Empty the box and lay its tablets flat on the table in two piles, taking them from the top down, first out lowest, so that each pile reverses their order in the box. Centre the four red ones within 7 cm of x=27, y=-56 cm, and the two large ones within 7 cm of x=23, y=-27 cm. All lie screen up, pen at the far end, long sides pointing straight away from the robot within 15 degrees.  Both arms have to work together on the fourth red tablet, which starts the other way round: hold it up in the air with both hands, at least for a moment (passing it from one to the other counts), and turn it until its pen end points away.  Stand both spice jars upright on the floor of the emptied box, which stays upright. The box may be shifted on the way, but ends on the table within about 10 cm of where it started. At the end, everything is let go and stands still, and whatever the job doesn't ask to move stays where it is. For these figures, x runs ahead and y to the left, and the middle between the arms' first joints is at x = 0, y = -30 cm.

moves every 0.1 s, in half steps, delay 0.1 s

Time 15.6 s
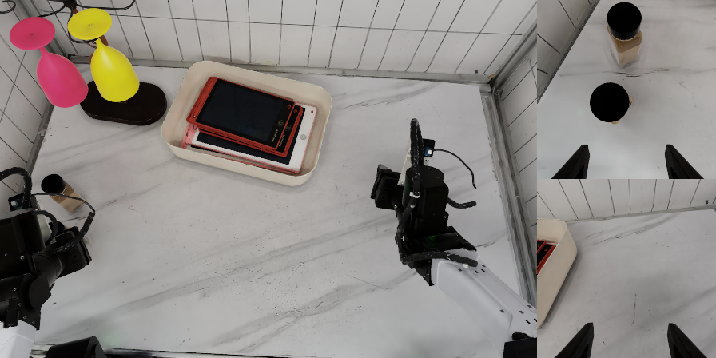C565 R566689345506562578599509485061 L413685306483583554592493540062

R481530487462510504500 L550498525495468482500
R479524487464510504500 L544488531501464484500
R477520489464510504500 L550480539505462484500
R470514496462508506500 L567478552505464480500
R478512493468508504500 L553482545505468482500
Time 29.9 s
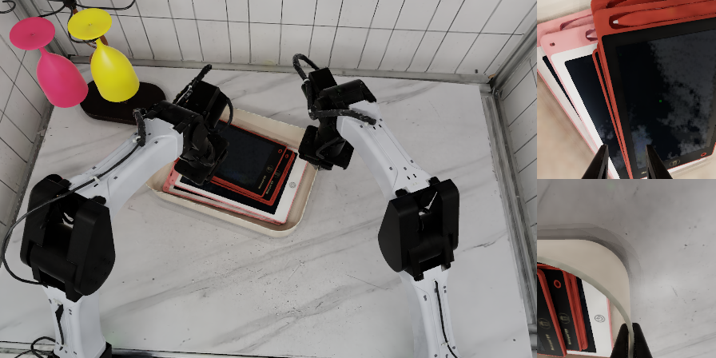C565 R530704353493600499593506464003 L473701351510597522550476583029

R498496502 L500518500500508502500
R498496502 L500516500498506502500
R498496502 L500516498498506502500
R498496502 L500516498498506502500
R498496502 L500514498
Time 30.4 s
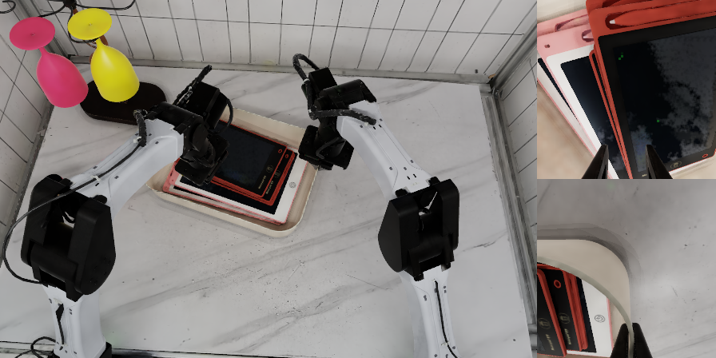C565 R530704353493600499593506464003 L473701352511597522551475582029

R498496502 L500512498
R498496502 L500506498
R498496502
R498496502
R498496502
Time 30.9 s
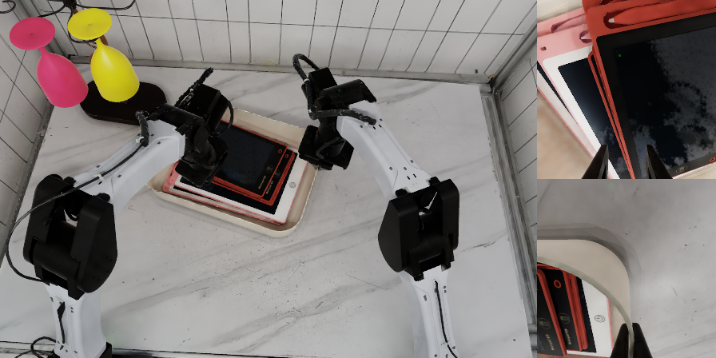C565 R530704353493600499593506464003 L473703352510597521553476582029

R498496502
R498496502
R498496502
R498496502
R498496502
R498496502
R498496502
R498496502 L496506500500498500489
R498496502 L490514499500498500489
R498496502 L488524499500498500494
L488526501
L494526504
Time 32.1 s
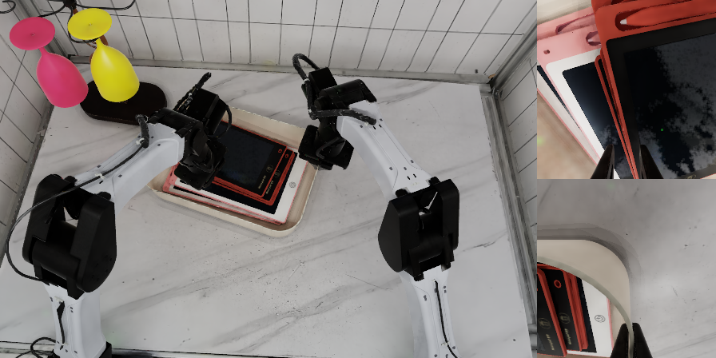C565 R530704354493600499593506464003 L471707350509598520552478583019

L500528506
L503524510
L503526512
L503524516500500500500
L505524522500500500500
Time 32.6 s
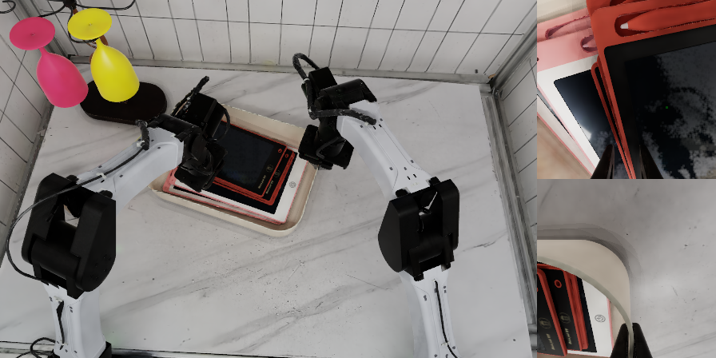C565 R530703354493600499593506464003 L471708352511597523551474582019

L508524528500500502500
L508522530502500502500
R498500498498498500499 L508524528
R498500494498494500499 L508524530504500502500
R495502490496492502499 L508524534
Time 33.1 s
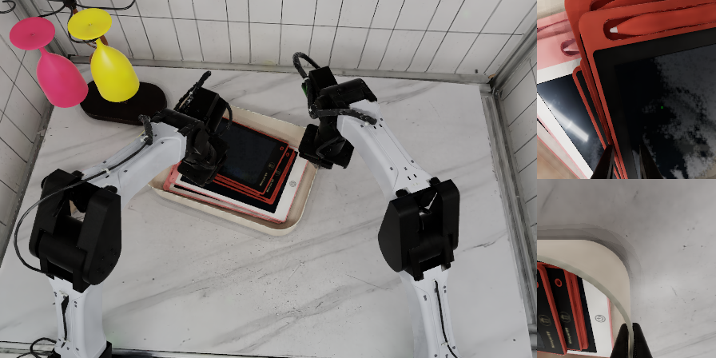C565 R531703354493600500593506463003 L473708356512596524551474582019

R495504488496492502499 L506524528
R493504484494490502499 L506524532
R491504480492488502499 L508524534506500500500
R491504479492486502499 L508524538508500500500
R489504477490486503499 L508524540510500499500
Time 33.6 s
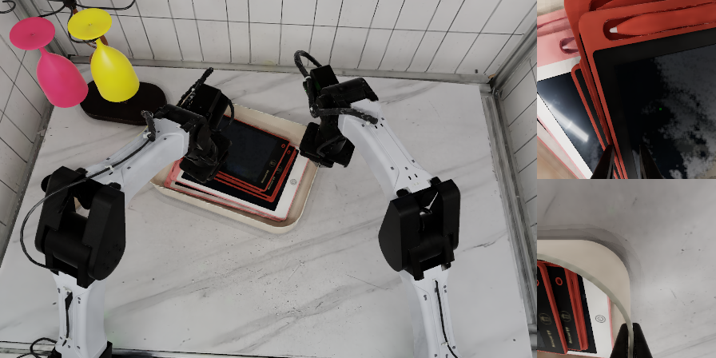C565 R531703355493600501592507462003 L474708357512597523551474582019

R489504475490486503499 L508524538510500499500
R489504475490486503499 L506524536510500499500
R489504475490484503499 L506524534510500499500
R488504473490484503499 L506524534510500499500
R489504475490486503499 L506524534510500499500
R489504475490486503499 L506524534510500499500
R489504475490486503499 L506524534510500499500
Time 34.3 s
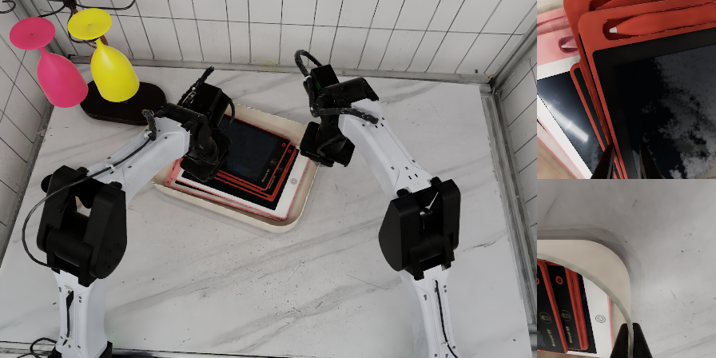C565 R531703355493600501592507463003 L474708357512597523551474582019

R489504477492486502499 L506524534510500499500
R489504477492488502499 L513516547510500499540
R489504477492488502499 L517510555512502499540
R491504477492488502499 L515510551510502501522
R493504476492490502499 L508514540508502506500
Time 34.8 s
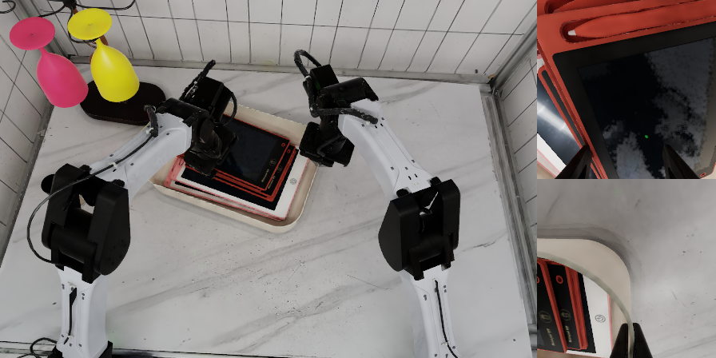C565 R531703355493600501593507464003 L476707361514596525551472581059

R493504476490490503499 L511510543510502503500
R493504476490490503499 L513508547512502503500
R493504476490490503499 L515504551516502501500
R493504476490490503499 L515502555518502501500
R493504476490490503499 L515504555512496499500
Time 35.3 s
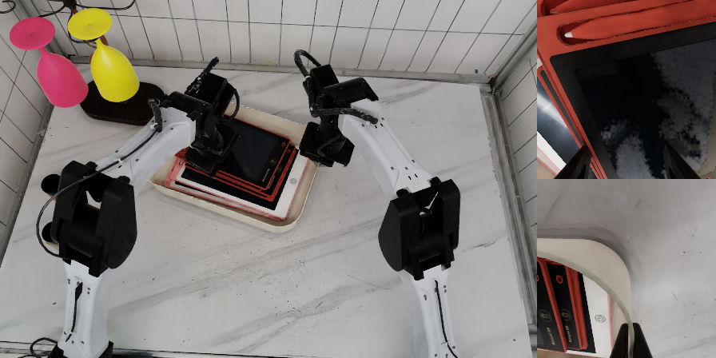C565 R531703355493600501593507464003 L476707362512597521551476582060

R493504476490490503499 L513506557506492498500
R493504476490490503499 L513506557506488496500
R493504476490490503499 L509506556510486495500
R493504476490490503499 L505504552514488495500
R493504476490490503499 L503504552516490497500
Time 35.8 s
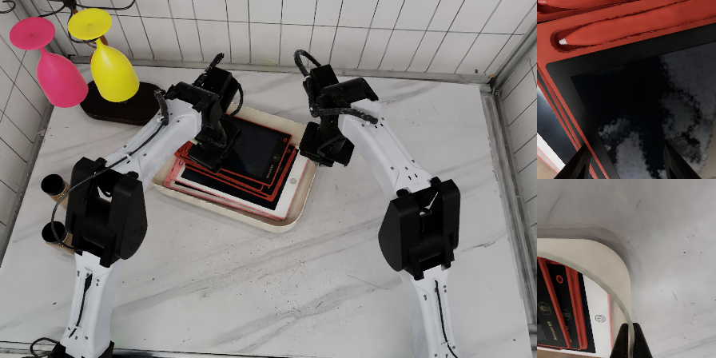C565 R531703355493600501593507464003 L478708363512598515549481585060

R493504476490490503499 L503504550518492497500
R493504476490490503499 L503504550518494497500
R493504476490490503499 L503504550518494497500
R493504476490490503499 L503504550518494497500
R493504476490490503499 L503504550518494497500
R493504476490490503499 L503504550518494497500
R490504473490488503499 L505492556522494497500
R490504469488484503499 L508480564528496494500
R490504469488484503499 L510470568532496494500
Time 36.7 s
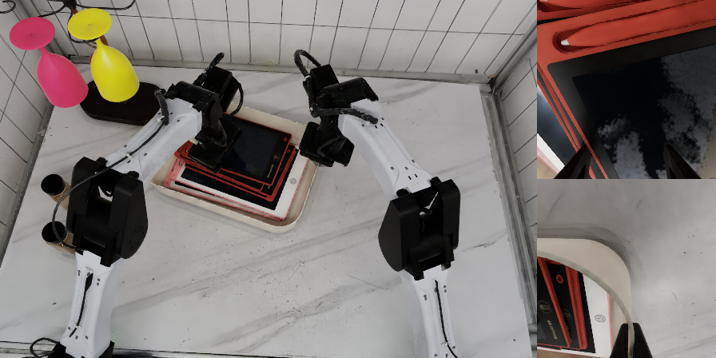C565 R531703355493600501593507465003 L478708363511598515548482586060

R490504469488486503498 L510458570536496492500
R490504469488486503498 L510448574538496494500
R490504469488486503498 L510438576542496494500
R490504469488486503498 L507426580546496497500
R490504469488486503498 L503416584550496501500
R490504467486488503498 L503416584550496501500
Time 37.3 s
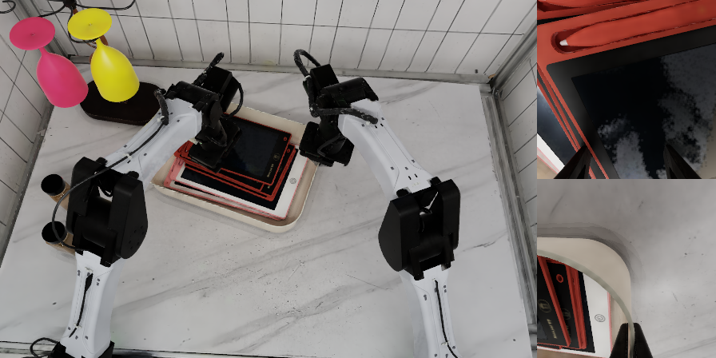C565 R531703356492600502594508466003 L477708363511598515548481586060

R492504466486488503498 L503406586556496507500
R492504464486488501498 L503398588563496508500
R492504464486488501498 L503390588565496510500
R492504464486490501498 L503392590562496506500
R492504464486490501498 L503398586563494508500
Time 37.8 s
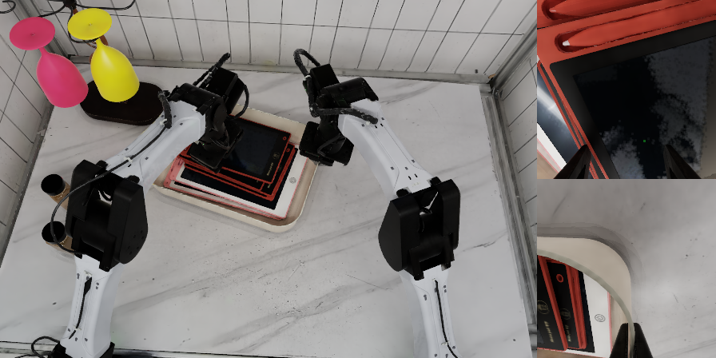C565 R531703356492600502594508466003 L477704363504597522551479584060

R492504464486490501498 L505402584565494510500
R492504464486490501498 L505404584567494512500
R492504464486490501498 L505404580567492516500
R492504464486490501498 L506408576567490518500
R492504464486490501498 L506410576561490512500
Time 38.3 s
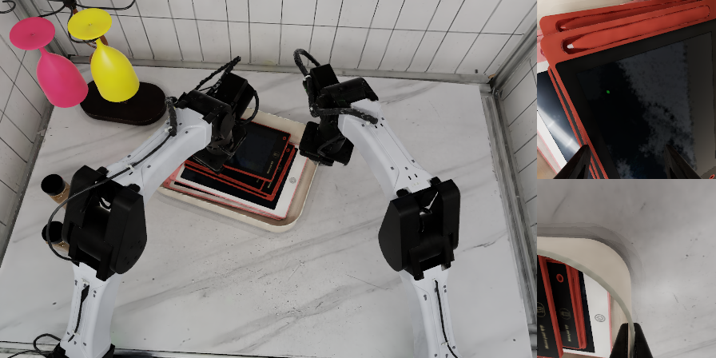C565 R530703356492600502594508466003 L478702363492594534556476579060

R492504464486490501498 L506414576554490505500
R492504464486490501498 L507414578550490497500
R492504464486490501498 L506414576548490493500
R492504464486490501498 L506416576548490493500
R492504464486490501498 L506416576548490493500
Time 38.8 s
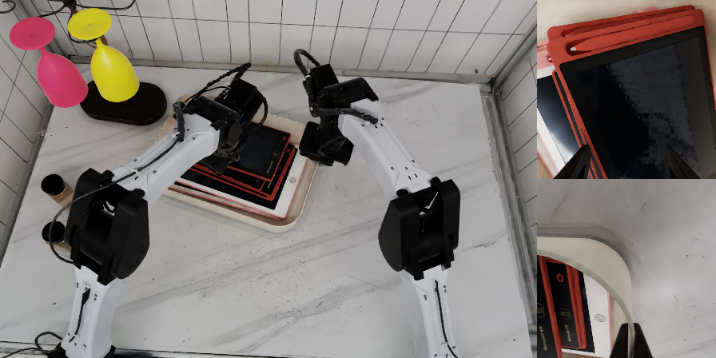C565 R530703356492600502594508467003 L478702363489592537556476579060

R492504464486490501498 L506416576548492493500
R492504464486490501498 L506416576548492493500
R492504464486490501498 L508416572552490501500
R492504464486490501498 L508414568559488511500
R492504464486490501498 L508416564561484518500
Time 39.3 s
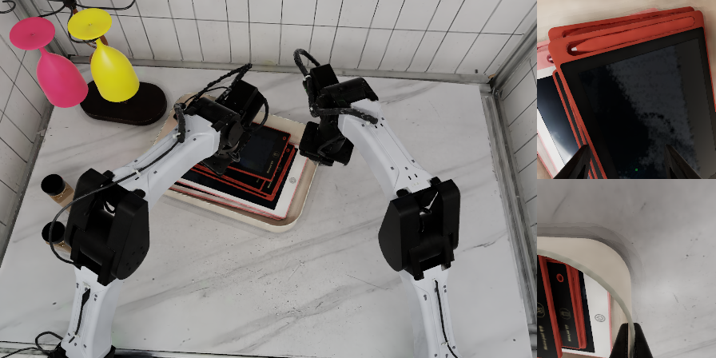C565 R530703356492600502594508467003 L478702363484590541557475578060

R492504464486490501498 L505416560563482520500
R492504464486490501498 L503418556561480522500
R492504464486490501498 L501426552559478523500
R492504464486490501498 L505432552557478521500
R492504464486490501498 L511444549555478517500
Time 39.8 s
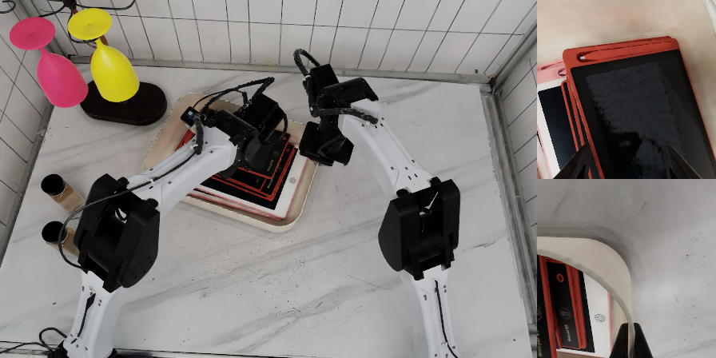C565 R530703356492600502594508467003 L478698363468579553558472576060

R492504466486490501498 L515450549556476503500
R494504466486490501498 L519452549557474487500
R492504466486490501498 L519452549551480481500
R494504466486490501498 L521452549545484481500
R492504466486490501498 L523442551541490482500
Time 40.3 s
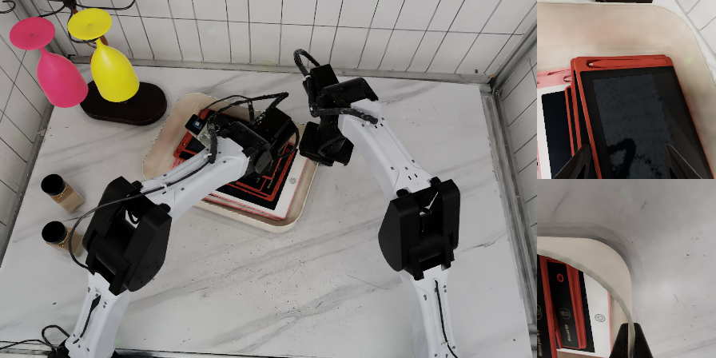C565 R530703356492600502594508467003 L478699363459571558554467578060

R492504466486490501498 L525440551541492484500
R492504466486490501498 L525440551539492484500
R492504466486490501498 L525440551539492484500
R492504466486490501498 L525440551539492484500
R492504466486490501498 L525440551539492484500
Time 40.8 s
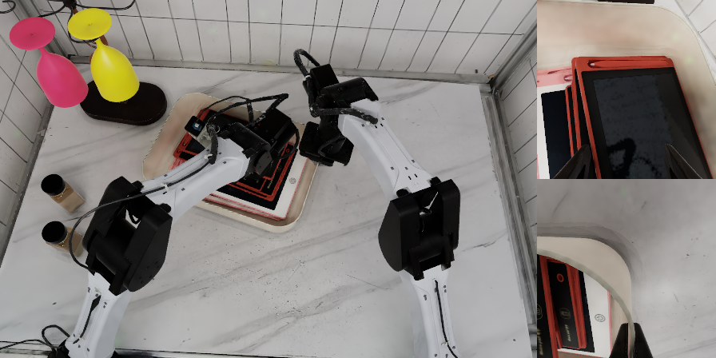C565 R530703356492600502594508467003 L477699363459570558553467578060

R494504466486490501498 L525438551547488477500
R494504466486490501498 L525434549552482471500
R492504466486490501498 L527430549560480464500
R492504466486490501498 L529416548564478460500
R492504466486490501498 L531404550566480456500
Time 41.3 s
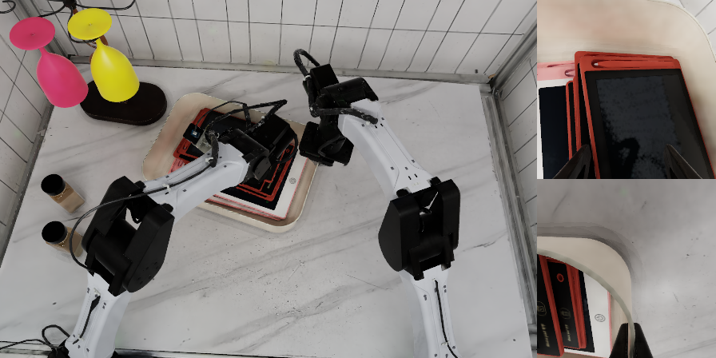C565 R530703356492600502594508467003 L477702362459568561545457578060

R494504466486490501498 L533396550565482452500
R494504468488494501498 L533392550567482450500
R494506472488496501498 L535390550569482448500
R497506476490498501498 L537390552569486448500
R497506478490500501498 L539390552567488448500
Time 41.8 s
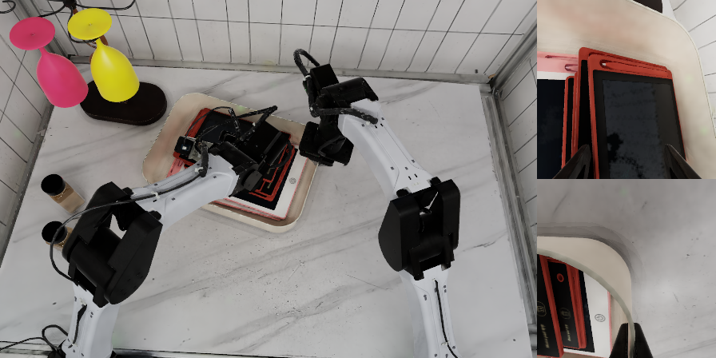C565 R530703356492600502594508467003 L476700362463564568534441573060

R499504482492502498498 L535392548565494452500
R499506484494506498498 L529394544562496456500
R499504488494506498498 L514410537548498467500
R504504494496510498498 L504432530533498480500
R512504499498514498498 L501450524523498491500
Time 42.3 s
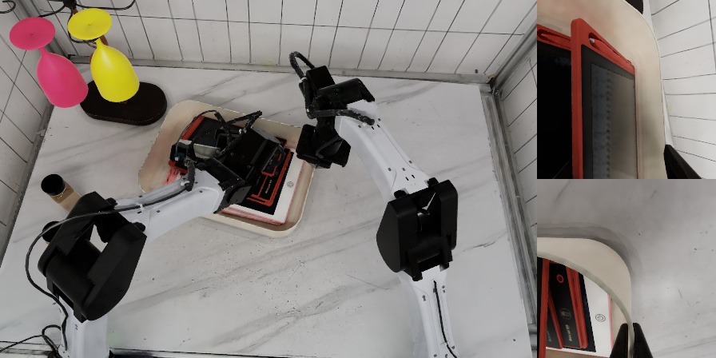C565 R528703353491600499596508472003 L478694365473553581520421558060

R518506505498518496498 L495462518518498495500
R521506509500520496498 L491468515514498497500
R521504509500522496498 L487472513512498499500
R521506509500522496498 L489470513510496499500
R521506509500522496498 L493468512510498499500
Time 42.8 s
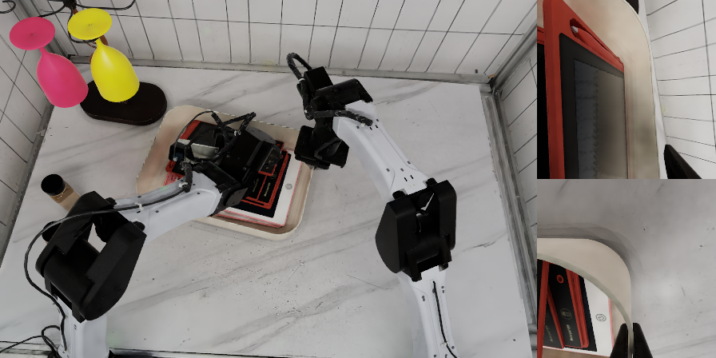C565 R528703353491600499596508472003 L477695366473552581520420557060

R521506509500522496498 L497466512510498499500
R521506509500522496498 L497466510510498499500
R521504509500520496498 L497466510510498497500
R519504509500520496498 L497466510510498497500
R514504507500518496498 L497468510510498497500
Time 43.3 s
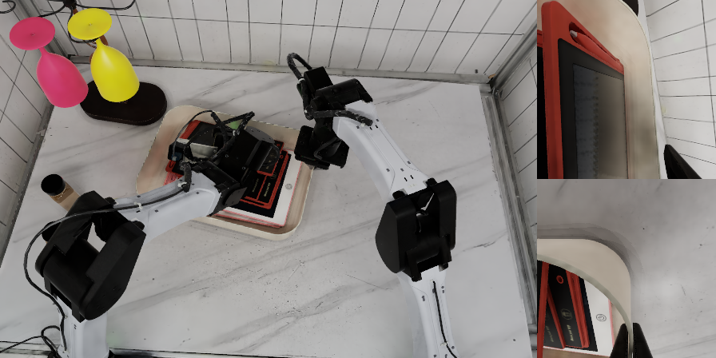C565 R528703353491600498595508470003 L477695366473551582520420556060

R515504509502516496498 L498470508510498497500
R515504509502514496498 L498474504508498500500
R513504511504510498498 L498482502
R513504509504506496499 L500492500
R509504510
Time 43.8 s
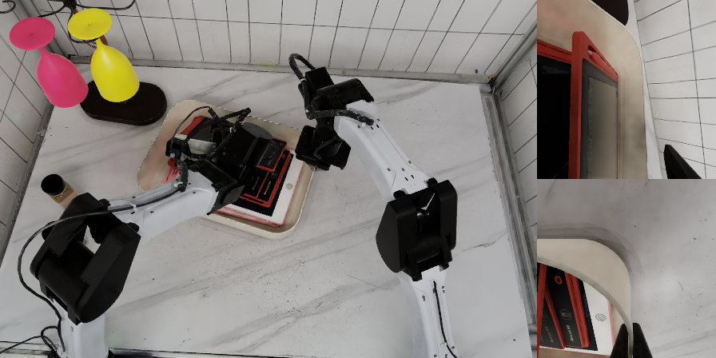C565 R529703353492600498593507464003 L476691367473548584519417553060

R504504506
R500504504 L502504498
R500504504
R500502504
R500500504
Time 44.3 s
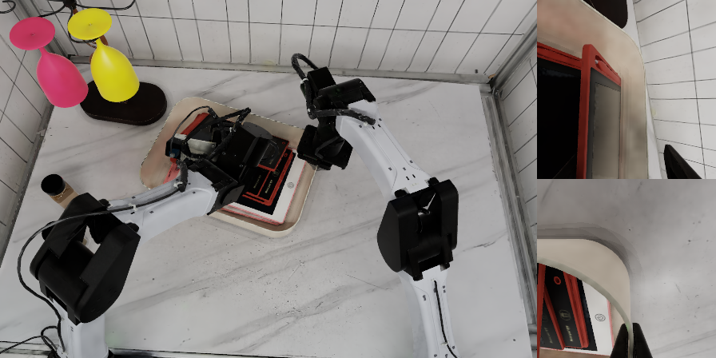C565 R529703353492600498593507463003 L476691367473547584519417553060

R500500504
R500498504
R500498504
R500496504
R500496504
R500496504 L498510494498500500460
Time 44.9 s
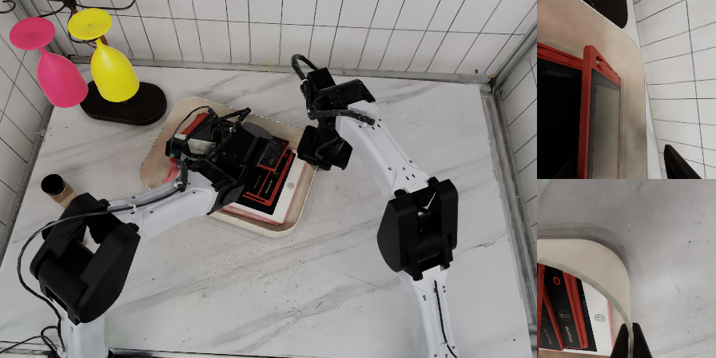C565 R530704353492600498593507463003 L476691367473547584519417553051

R500496504 L495518490498500500460
R502496504 L495524484498500500460
R502496504 L493526482500500498479
R500496504 L495522486502498496493
L499520486504498494500
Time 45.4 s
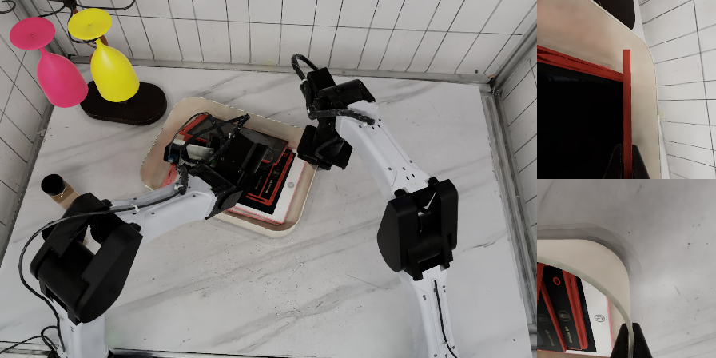C565 R530704353492600499593507463003 L475695365472547583520418554005

L501518486
L501516488
L501484488506500494496
L501454486514502491496
L492416466527504486496
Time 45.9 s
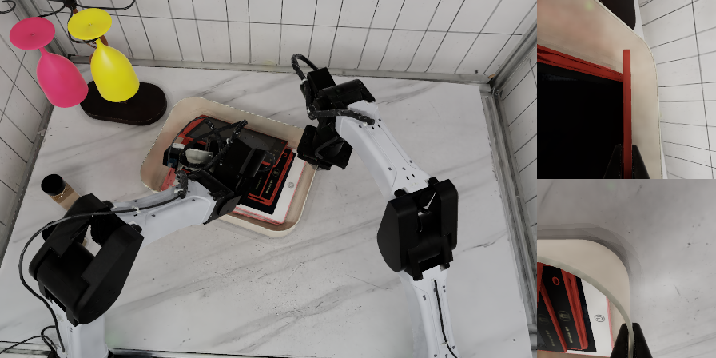C565 R530704353492600499593507463003 L474695364471546584520417552005

L485380453539506482496
L489384441541514480496
L498400438537522480496
L505430442529524484496
L522456437521534487496
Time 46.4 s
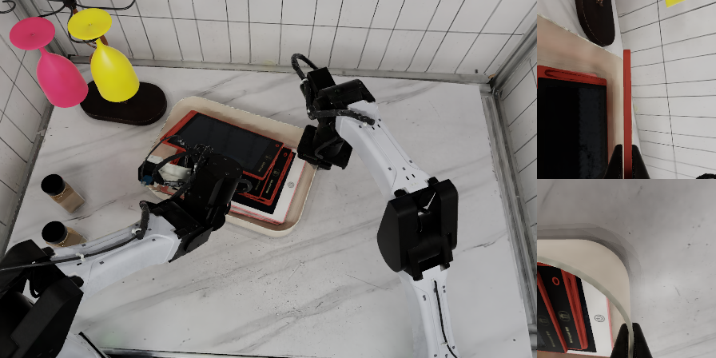C565 R530703354493600499593507464003 L468679350481533593517408536005

L540466434519540485496
L545472441517540485496
L557470445515544485496
L567470442513550485496
L560472458511540485496
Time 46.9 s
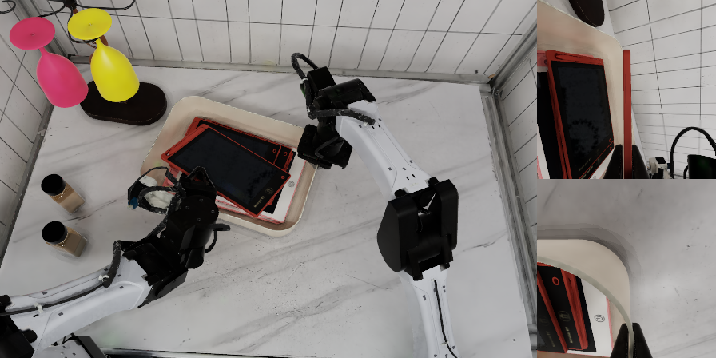C565 R530703354493600499593507464003 L473678335506528596522406526005

L568474460507544488496
L578478459507548488496
L587482447505558490496
L593482441505562490496
L595478440505562488496
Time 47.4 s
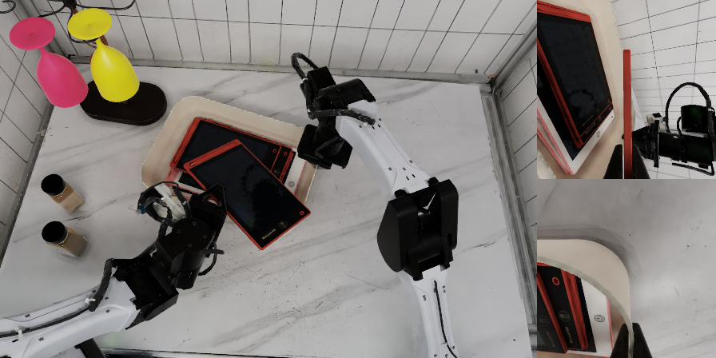C565 R530703354493600499593507464003 L482678328529528591527406521005

L597476438505564488496
L596476436505564488496
L594474434505566488496
L596474432505566488496
L598474430505566488496
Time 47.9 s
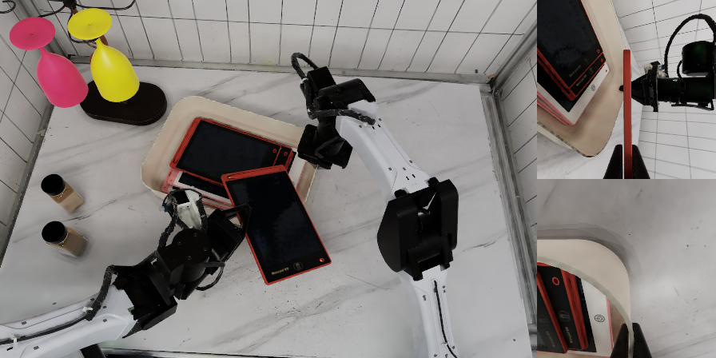C565 R530703354493600499593506464003 L497678317561530574532406512005

L605482438503558488496
L611490449503552490496
L616490461505546490496
L615486475507536488496
L613484485509528487496
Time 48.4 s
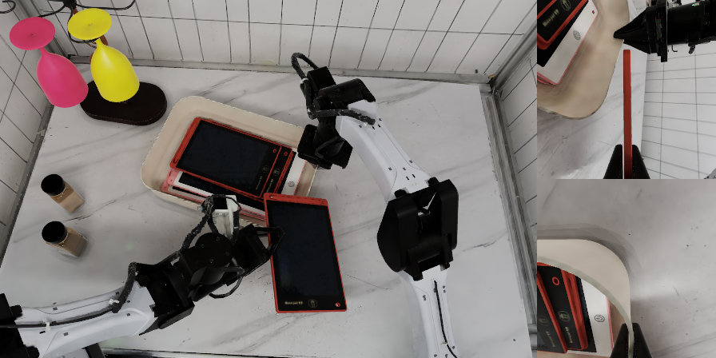C565 R530703354493600499593506464003 L511684309575535556538408507005

L612488493509522487496
L586480495509516485496
L584484497507514488496
L588488499507514488496
L604496500505516490496
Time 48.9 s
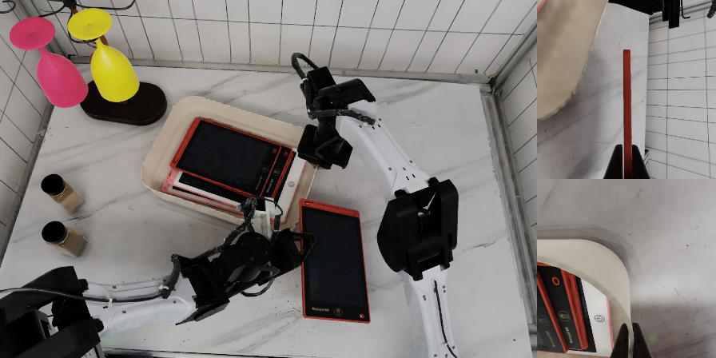C565 R530703354493600499593506464003 L527689309579536550540408503005

L582494497505514490496
L580498497506512492496
L584502497506512492496
L600508498504514494496
L580508495504512494496
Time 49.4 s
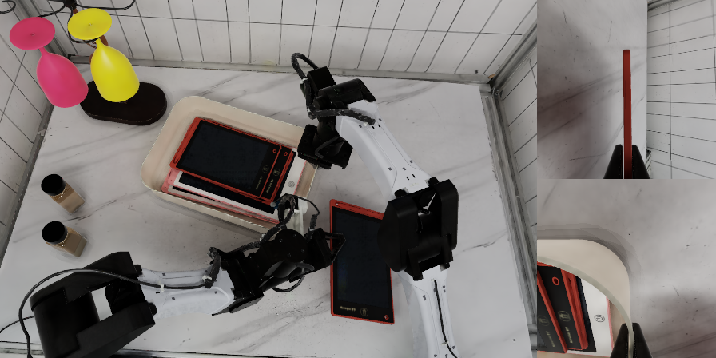C565 R530703354493600499593506464003 L542693310581536546541409500005

L570514498502510494496
L562522500502510494496
L564526502502508496496
L556522497502508496496
L548514495502508494496
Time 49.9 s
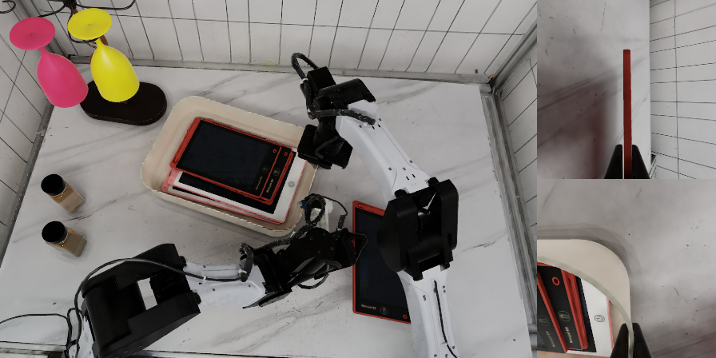C565 R530703354493600499593506464003 L551700312581538545543410498005

L542508498502508492496
L536508502502506492496
L534508500502506492496
L532506500501506490496
L532504500501506490496
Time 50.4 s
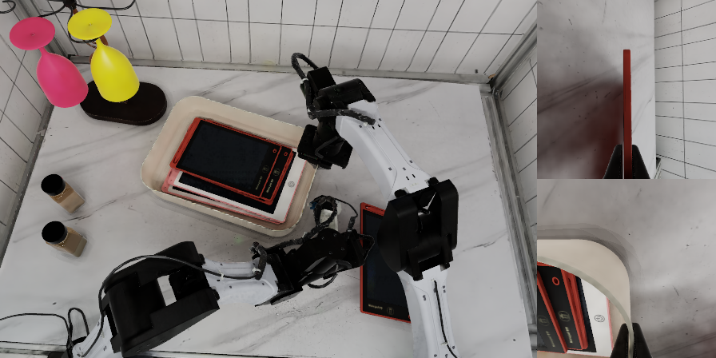C565 R530703354493600499593506464003 L555703312581539544544410498005

L532502498501506490496
L532504498501506490496
L526504496502506492496
L522504495502506492496
L518502493500506492496
